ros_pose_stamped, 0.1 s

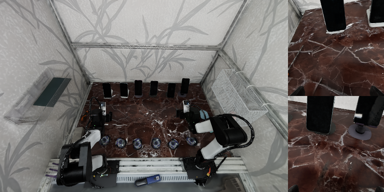R 383 -278 60, 90 4 -43, 9 -99 10, 95. L 346 335 97, 86 10 -50, 1 -98 -18, 85. Camera -122 76 854, 63 -5 -78, -4 -100 3
right_pose: {position: {x: 0.3829, y: -0.2782, z: 0.0599}, orientation: {x: 0.843, y: 0.065, z: 0.533, w: 0.017}}
right_gripper: {position: 0.0946}
left_pose: {position: {x: 0.3459, y: 0.3349, z: 0.0973}, orientation: {x: -0.864, y: 0.040, z: -0.496, w: 0.078}}
left_gripper: {position: 0.0845}

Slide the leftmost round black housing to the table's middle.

left_pose: {position: {x: 0.3121, y: 0.3293, z: 0.0924}, orientation: {x: -0.901, y: 0.145, z: -0.404, w: 0.060}}
left_gripper: {position: 0.0841}
